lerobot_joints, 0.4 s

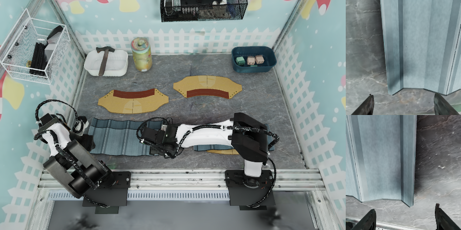R joints 76 106 72 -41 8 78, 119 70 59, 20 21 -96, -5 -97 -22, 66. L joints 44 67 37 -57 7 49, 140 412 58, 13 -5 -99, -6 -100 4, 66. Camera -169 4 902, 48 1 -88, -1 -100 -2
{"right_j1.pos": 76.3, "right_j2.pos": 105.9, "right_j3.pos": 72.3, "right_j4.pos": -41.2, "right_j5.pos": 7.8, "right_j6.pos": 78.3, "right_grip.pos": 68, "left_j1.pos": 44.4, "left_j2.pos": 66.7, "left_j3.pos": 37.5, "left_j4.pos": -57.0, "left_j5.pos": 7.1, "left_j6.pos": 48.9, "left_grip.pos": 69}

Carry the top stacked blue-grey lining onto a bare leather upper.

{"right_j1.pos": 75.4, "right_j2.pos": 110.6, "right_j3.pos": 71.0, "right_j4.pos": -34.3, "right_j5.pos": 7.3, "right_j6.pos": 76.6, "right_grip.pos": 69, "left_j1.pos": 42.8, "left_j2.pos": 71.1, "left_j3.pos": 32.0, "left_j4.pos": -46.9, "left_j5.pos": 6.7, "left_j6.pos": 47.1, "left_grip.pos": 70}
